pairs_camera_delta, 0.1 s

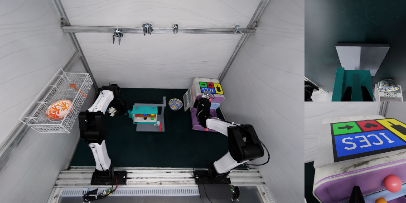R 367 -17 896, 37 -53 76, 93 29 -24, 0. L -174 91 863, 41 60 69, 0 -75 66, 10. Camera 865, 1 -64 -76

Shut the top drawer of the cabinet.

R: position x=+2 y=-1 z=-4 rotation rx=+0.9 ry=+0.2 rz=+0.8 | L: position x=+0 y=+0 z=+0 rotation rx=+0.1 ry=+0.0 rz=+0.0 grip=-10
